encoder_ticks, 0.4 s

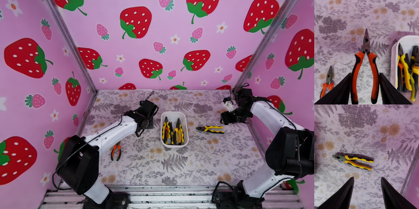R joints -8 101 80 -56 -5 -18, 377 -347 121, 26 5 -97, 16 -99 -1, 64. L joints -32 95 70 -37 -18 -30, 364 139 129, 50 4 -86, 5 -100 -2, 58. Camera -49 63 797, 64 0 -77, -1 -100 -1
1957,3195,2953,1412,1995,1847,64,1683,3134,2840,1622,1844,1705,58

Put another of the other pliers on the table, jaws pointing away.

1957,3195,2953,1412,1995,1847,64,1890,3073,2658,1903,1959,1921,18
